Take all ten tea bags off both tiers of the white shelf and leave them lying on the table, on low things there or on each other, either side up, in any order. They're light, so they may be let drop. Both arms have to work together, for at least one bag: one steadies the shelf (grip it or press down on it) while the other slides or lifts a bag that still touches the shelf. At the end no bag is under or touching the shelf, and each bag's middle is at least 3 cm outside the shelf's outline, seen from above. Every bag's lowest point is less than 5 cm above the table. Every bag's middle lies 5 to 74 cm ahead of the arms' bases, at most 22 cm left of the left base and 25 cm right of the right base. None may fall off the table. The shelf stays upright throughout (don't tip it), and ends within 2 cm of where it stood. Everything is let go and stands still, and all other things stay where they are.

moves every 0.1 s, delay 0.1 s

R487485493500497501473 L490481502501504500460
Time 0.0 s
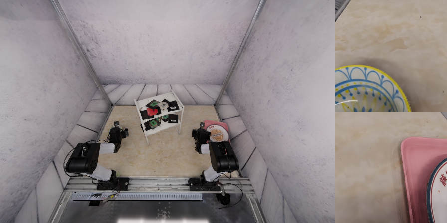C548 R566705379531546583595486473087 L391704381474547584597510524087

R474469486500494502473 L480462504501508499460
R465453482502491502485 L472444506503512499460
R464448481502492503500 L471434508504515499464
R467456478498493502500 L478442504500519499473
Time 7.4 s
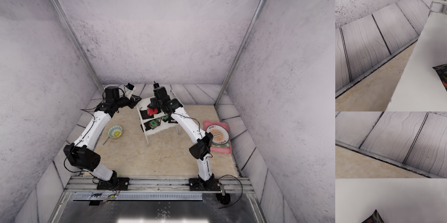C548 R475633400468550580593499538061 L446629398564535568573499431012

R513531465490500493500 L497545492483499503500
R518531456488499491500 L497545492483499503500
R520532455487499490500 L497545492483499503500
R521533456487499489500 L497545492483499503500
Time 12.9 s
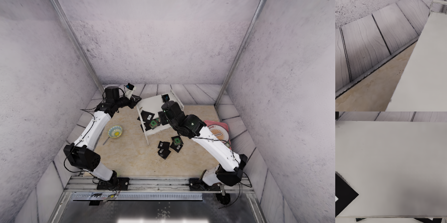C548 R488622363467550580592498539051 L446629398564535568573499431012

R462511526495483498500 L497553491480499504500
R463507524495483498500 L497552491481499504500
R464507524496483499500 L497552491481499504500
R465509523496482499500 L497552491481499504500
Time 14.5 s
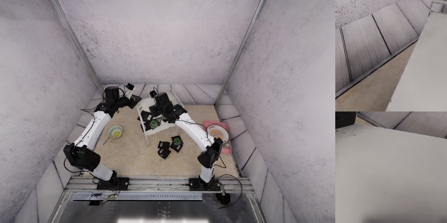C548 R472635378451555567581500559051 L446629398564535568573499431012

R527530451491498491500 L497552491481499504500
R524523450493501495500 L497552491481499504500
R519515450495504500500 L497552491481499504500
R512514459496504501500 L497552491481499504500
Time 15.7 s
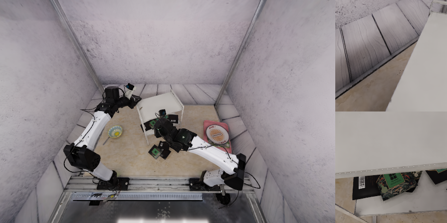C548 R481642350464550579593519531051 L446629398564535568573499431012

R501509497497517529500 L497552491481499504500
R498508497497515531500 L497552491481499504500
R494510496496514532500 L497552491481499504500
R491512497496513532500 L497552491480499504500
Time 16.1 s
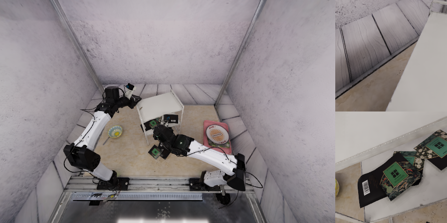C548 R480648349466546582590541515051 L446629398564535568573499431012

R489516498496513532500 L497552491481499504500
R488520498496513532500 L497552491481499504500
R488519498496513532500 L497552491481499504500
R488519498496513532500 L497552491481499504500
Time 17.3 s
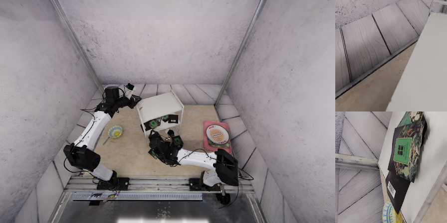C548 R470665350464531588534592482051 L446629398564535568573499431012

R496496508497503513500 L497552491480499504500
R494495506497502512500 L497552491481499504500
R494495508496502512500 L497552491480499504500
R493496508496502512500 L497552491480499504500
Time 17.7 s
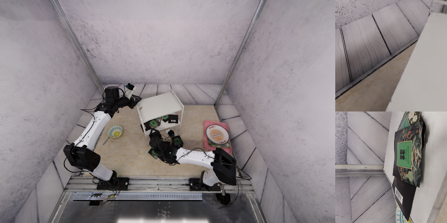C548 R470664353465529589523595478051 L446629398564535568573499431012

R493497508496502511500 L497552491481499504500
R494498506497501509500 L497552491481499504500
R495499503498500506500 L497552491481499504500
R496499500499499504500 L497552491480499504500
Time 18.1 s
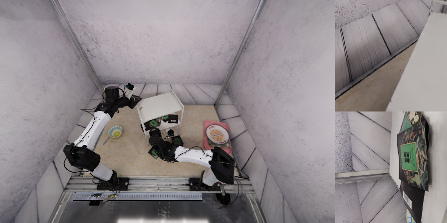C548 R470663355466529590514596474051 L446629398564535568573499431012

R496499500499498503500 L497552491480499504500
R496499500499498502500 L497552491481499504500
R496499499 L497552491480499504500
R496499499 L497552491480499504500
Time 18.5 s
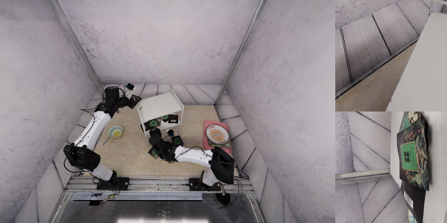C548 R469663355465529589513596474051 L446629398564535568573499431012

R497500499 L497552491481499504500
L497552491481499504500
L497552491480499504500
L497552491481499504500
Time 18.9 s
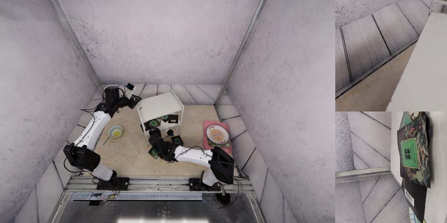C548 R468663355464529589512596473051 L446629398564535568573499431012

L497552491481499504500
R493500513 L497552491480499504500
R487499527501500499500 L497552491480499504500
R482500537 L497552491481499504500
R482501540 L497552491481499504500
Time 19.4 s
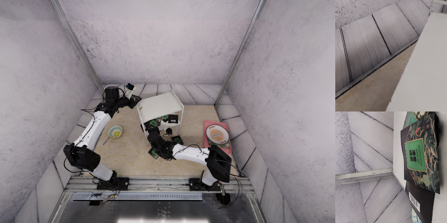C548 R465663362465529589511596473051 L446629398564535568573499431012

R482501538501498498500 L497552491480499504500
R482501537501497498500 L497552491480499504500
R482502537501497498500 L497552491481499504500
R482504537501497498500 L497552491481499504500
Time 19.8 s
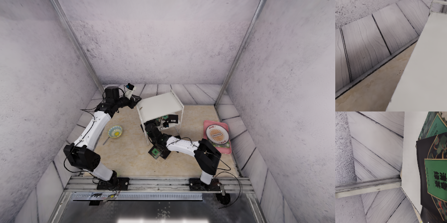C548 R460664376465529589511596473051 L446629398564535568573499431012

R488520524498497496500 L497552491481499504500
R496535510495498494500 L497552491480499504500
R501544500493498492500 L497552491480499504500
R505549495491498490500 L497552491480499504500
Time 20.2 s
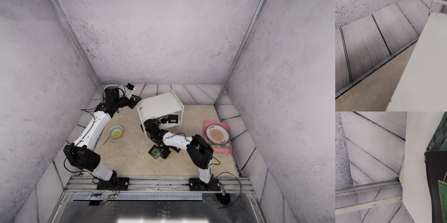C548 R457668382465531588512595472051 L446629398564535568573499431012

R509559492489498487500 L497552491481499504500
R522555483488499487500 L497552491481499504500
R535551475488499486500 L497552491480499504500
R540548471487499486500 L497552491480499504500
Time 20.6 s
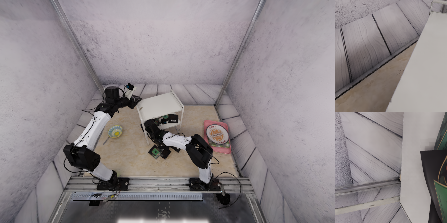C548 R458669381464529589510596473050 L446629398564535568573499431012

R545549466485499484500 L497552491480499504500
R546549465485499484500 L497552491481499504500
R547549465485499483500 L497552491481499504500
R550547464485499484500 L497552491480499504500
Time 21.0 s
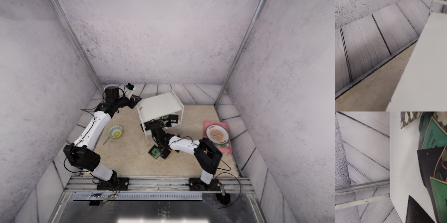C548 R468669374464533587512595470050 L446629398564535568573499431012

R552545464485499484500 L497552491480499504500
R551543466486500485500 L497552491480499504500
R548526468490501488500 L497552491480499504500
R544508469495501492500 L497552491481499504500
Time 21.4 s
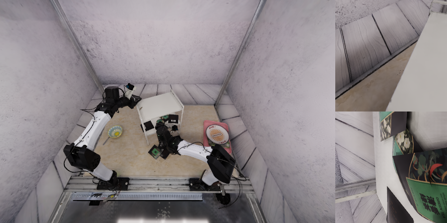C548 R479671365464539585516592465050 L446629398564535568573499431012

R535491468503501497500 L497552491481499504500
R524470468511502503500 L497552491480499504500
R511473483511502503500 L497552491480499504500
R503484499508502501500 L497552491480499504500
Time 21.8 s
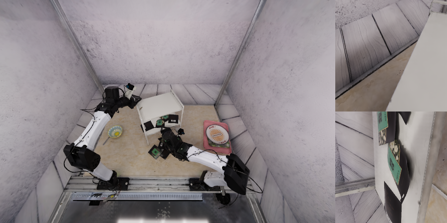C548 R486664355462533586514594470050 L446629398564535568573499431012

R502497511504503499500 L497552491481499504500
R501500513503503498500 L497552491481499504500
R500497512503502499500 L497552491480499504500
R498492510503501501500 L497552491480499504500
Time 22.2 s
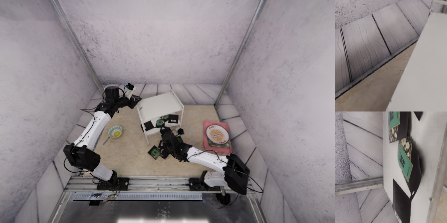C548 R485665358464532587514595471050 L446629398564535568573499431012

R498491510503501501500 L497552491481499504500
R497492509 L497552491480499504500
R497494508 L497552491480499504500
R499496505 L497552491481499504500
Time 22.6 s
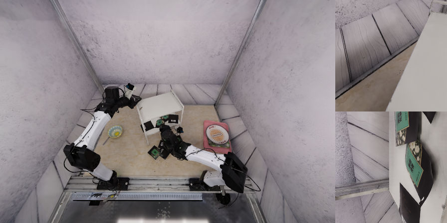C548 R484663361464530588511595472050 L446629398564535568573499431012

R500497503 L497552491481499504500
R501498501 L497552491480499504500
R501498501 L497552491480499504500
R501498501 L497552491480499504500
R501498501 L497552491481499504500
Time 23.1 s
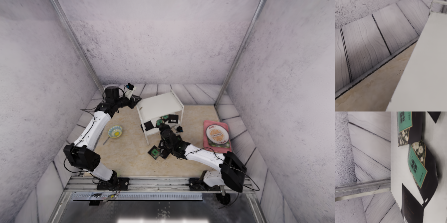C548 R484663362464530588512595472050 L446629398564535568573499431012

R501498501 L497552491481499504500
L497552491481499504500
L497552491480499504500
L497552491480499504500
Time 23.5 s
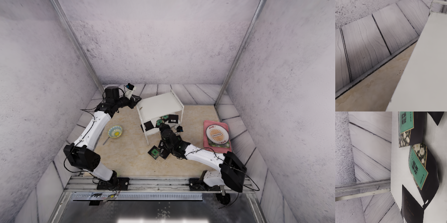C548 R484663362464530589513595473050 L446629398564535568573499431012

L497552491481499504500
R496500514 L497552491480499504500
R493500529 L497552491480499504500
R490502539 L497552491480499504500
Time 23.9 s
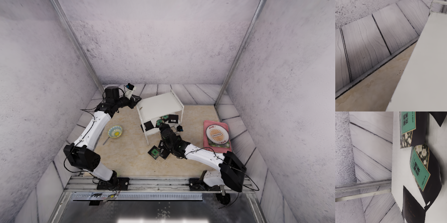C548 R484662366465529589512596473050 L446629398564535568573499431012

R486504540 L497552491480499504500
R482504538 L497552491481499504500
R480503537500497501500 L497552491481499504500
R479504537 L497552491480499504500
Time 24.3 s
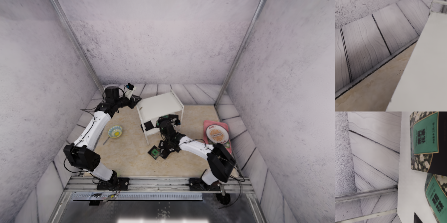C548 R480663380466530589512595473050 L446629398564535568573499431012

R480506536 L497552491480499504500
R487520522497498499500 L497552491480499504500
R494535509494499497500 L497552491480499504500
R499543498492499496500 L497552491480499504500
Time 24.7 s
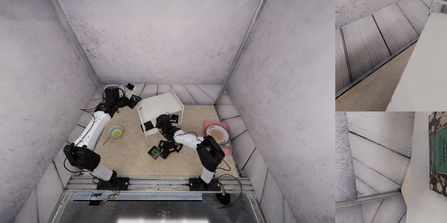C548 R476666390465531589512595472050 L446629398564535568573499431012

R502548494490499494500 L497552491481499504500
R506554490488499493500 L497552491481499504500
R512544477489500492500 L497552491480499504500
R518543463487501491500 L497552491480499504500
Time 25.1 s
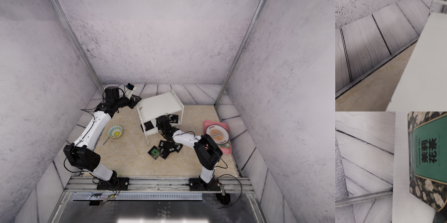C548 R475671390465532588513595471050 L446629398564535568573499431012

R521542457486501489500 L497552491480499504500
R525540450485501488500 L497552491481499504500
R527538448485502488500 L497552491481499504500
R529538448485502488500 L497552491480499504500
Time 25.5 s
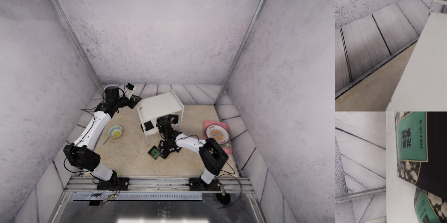C548 R479671379464535587514594468050 L446629398564535568573499431012

R529531449487502490500 L497552491480499504500
R529523451489503492500 L497552491481499504500
R528516455492504494500 L497552491480499504500
R519491467500504499500 L497552491480499504500
